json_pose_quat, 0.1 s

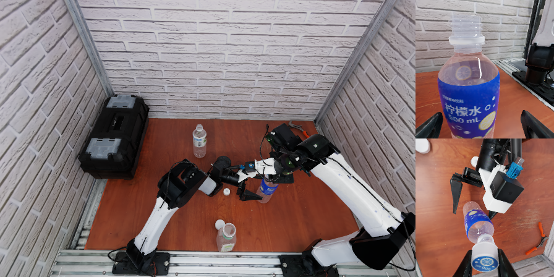R 247 -150 249, 28 10 -95, 96 3 28, 29. L 262 -148 109, -31 -95 -1, -95 31 2, 92. Camera -128 84 897, 63 -1 -78, 1 -100 2
{"right": {"position": [0.247, -0.150, 0.249], "rotation": [0.066, 0.684, 0.714, 0.136], "gripper": 0.029}, "left": {"position": [0.262, -0.148, 0.109], "rotation": [0.574, 0.421, -0.571, 0.408], "gripper": 0.092}}

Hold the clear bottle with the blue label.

{"right": {"rotation": [0.065, 0.684, 0.713, 0.136], "gripper": 0.019}, "left": {"position": [0.265, -0.170, 0.102], "rotation": [0.568, 0.435, -0.564, 0.414]}}
